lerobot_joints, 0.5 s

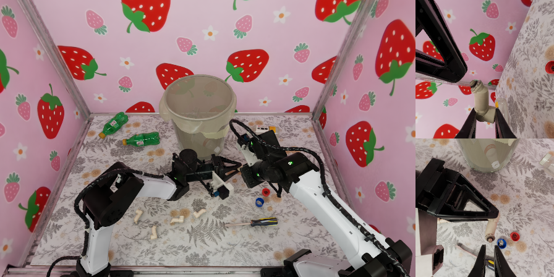R joints 26 69 66 -54 0 -1, 271 -169 209, 49 25 -83, 46 -89 1, 12. L joints -44 119 62 53 36 81, 318 -142 166, 17 -99 -4, -19 1 -98, 22. Camera -146 -43 875, 64 0 -76, -1 -100 -1
{"right_j1.pos": 26.4, "right_j2.pos": 68.6, "right_j3.pos": 65.8, "right_j4.pos": -53.9, "right_j5.pos": -0.2, "right_j6.pos": -1.3, "right_grip.pos": 13, "left_j1.pos": -44.1, "left_j2.pos": 118.7, "left_j3.pos": 62.0, "left_j4.pos": 53.2, "left_j5.pos": 36.3, "left_j6.pos": 81.4, "left_grip.pos": 23}

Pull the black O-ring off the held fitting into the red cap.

{"right_j1.pos": 25.9, "right_j2.pos": 69.1, "right_j3.pos": 64.3, "right_j4.pos": -51.7, "right_j5.pos": -0.6, "right_j6.pos": -1.6, "right_grip.pos": 12, "left_j1.pos": -44.1, "left_j2.pos": 118.7, "left_j3.pos": 62.0, "left_j4.pos": 52.8, "left_j5.pos": 36.3, "left_j6.pos": 81.4, "left_grip.pos": 13}
